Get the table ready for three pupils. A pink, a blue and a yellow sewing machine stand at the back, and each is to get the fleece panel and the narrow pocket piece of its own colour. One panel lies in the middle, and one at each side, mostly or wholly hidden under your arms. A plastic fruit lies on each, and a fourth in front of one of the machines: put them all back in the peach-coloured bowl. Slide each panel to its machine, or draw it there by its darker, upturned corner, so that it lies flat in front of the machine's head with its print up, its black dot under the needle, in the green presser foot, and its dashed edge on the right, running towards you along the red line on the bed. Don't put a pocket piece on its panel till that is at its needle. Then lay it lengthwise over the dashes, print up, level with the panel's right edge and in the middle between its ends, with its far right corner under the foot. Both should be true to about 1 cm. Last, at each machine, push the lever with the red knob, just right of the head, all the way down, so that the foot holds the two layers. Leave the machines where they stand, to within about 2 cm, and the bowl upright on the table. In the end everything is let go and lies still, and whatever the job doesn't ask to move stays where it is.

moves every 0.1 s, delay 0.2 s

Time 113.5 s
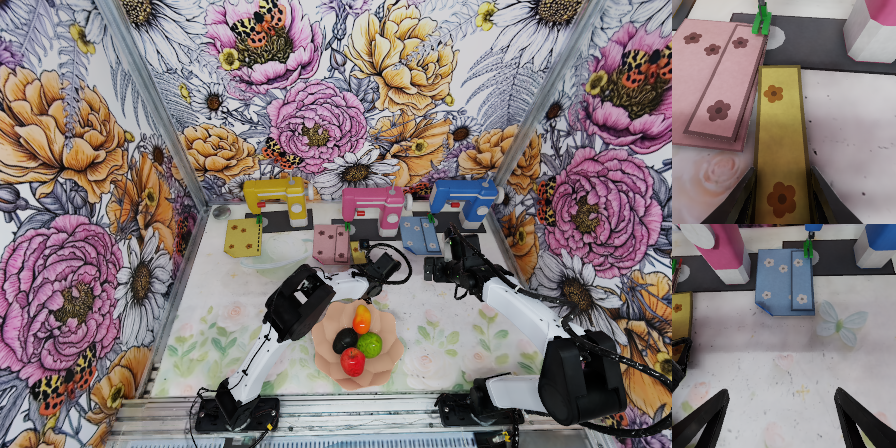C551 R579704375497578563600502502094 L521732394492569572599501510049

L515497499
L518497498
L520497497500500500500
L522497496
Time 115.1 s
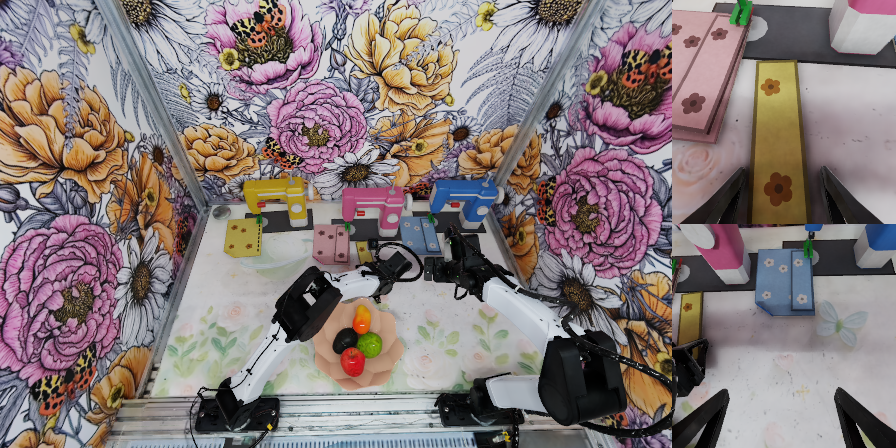C551 R579704375497578563600502502094 L528732393491572569599503511067

L501457525515499499500
L502458522514498498500
L501460520512498498500
L501462518512497497500
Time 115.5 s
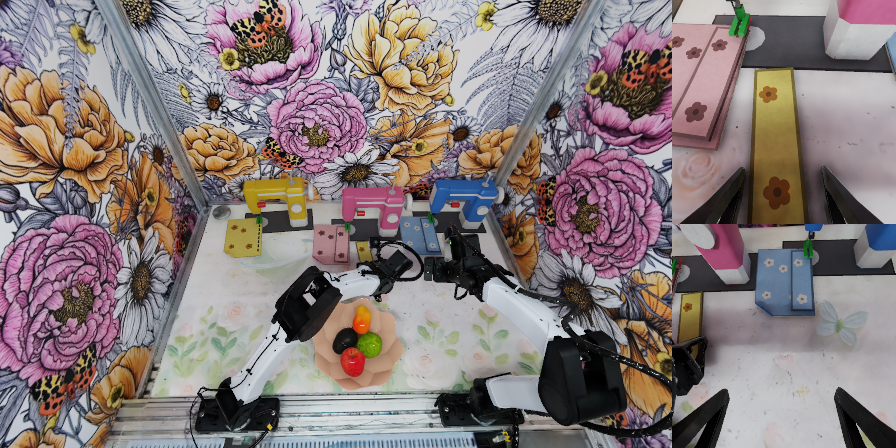C551 R579704375497578563600502502094 L529730395491570571600504508067

L501462518511497497500
L501463518511497497500
L501466516510497497500
L500473511508498497500
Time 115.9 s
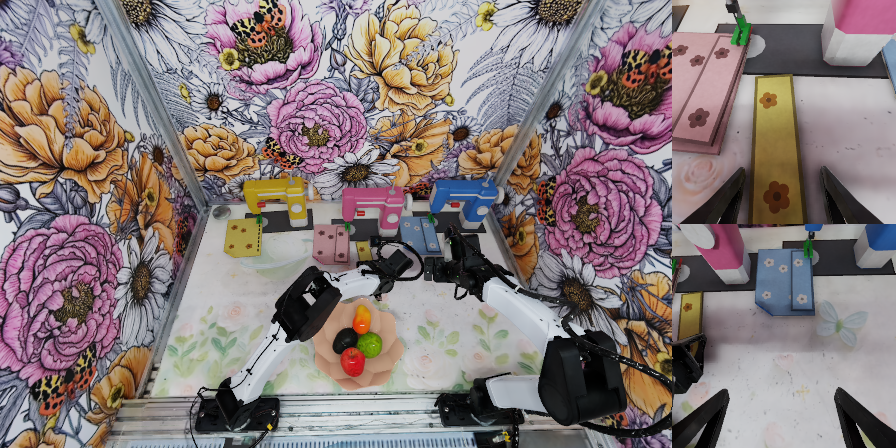C551 R579704375497578563600502502094 L529728397490567573599504509067

L500480505505499498500
L501485502503500498500
L501492500
hold
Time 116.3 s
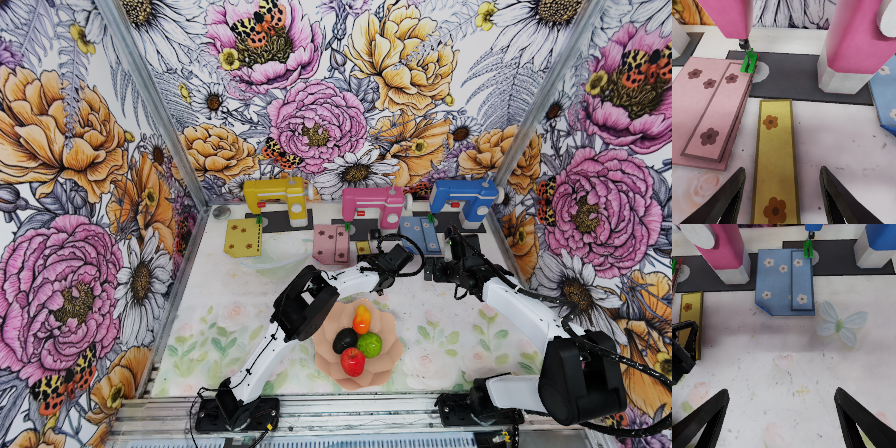C551 R579704375497578563600502502094 L529721400490562578599501511067

L500505497
L500506497
L500506497
L500506497
L500505498
L500506497
L499505498
L499505498
L499505498
L500504498
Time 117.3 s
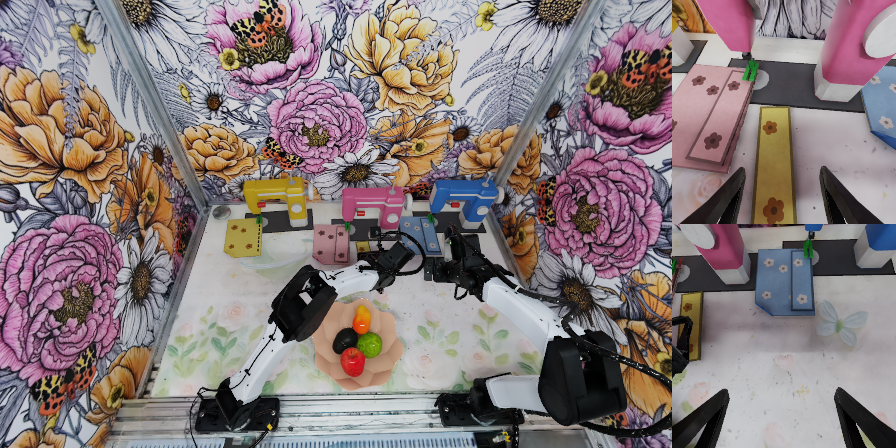C551 R579704375497578563600502502094 L529720400491561578599501511067

L500503499
L500503499
L500503499
L500502499
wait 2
